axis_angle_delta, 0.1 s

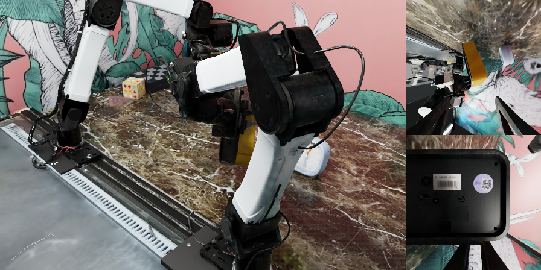R 224 -122 165, 88 -14 -45, 47 28 84, 16. L 286 33 181, -37 -81 -46, 92 -38 -8, 71. Camera -406 -567 579, 62 59 -51, 69 -73 0

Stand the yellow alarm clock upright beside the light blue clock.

right position: 0.8 1.7 2.3; rotation: -0.42 -0.73 0.54 10.0; gripper: 0.0
left gripper: 7.2
